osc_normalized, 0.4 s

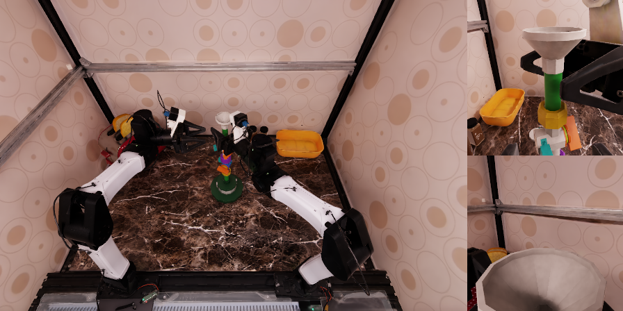R 403 -25 393, 79 60 14, 61 -79 -2, 69. L 394 50 359, 7 -100 0, -100 -7 0, 52. Camera -131 -52 878, 64 -1 -77, -1 -100 1

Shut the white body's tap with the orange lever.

[-0.060, -0.047, -0.011, 0.002, -0.017, 0.003, -0.58, 0.000, 0.000, 0.000, 0.000, 0.000, 0.000, -0.18]
